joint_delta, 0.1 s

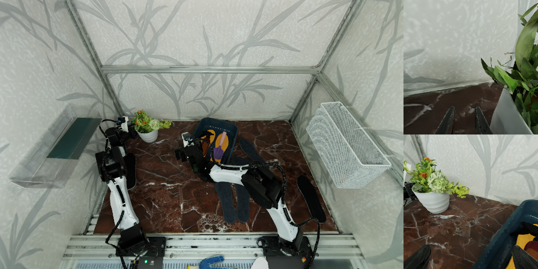R joints 53 127 85 26 28 8, 434 137 155, 89 39 -25, 40 -92 -1, 93. L joints 25 155 107 42 47 -6, 645 462 71, 91 -40 -9, -37 -91 20, 21. Camera -115 52 889, 64 0 -77, 0 -100 0

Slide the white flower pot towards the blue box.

R513558572494509484501 L491491485495515512499
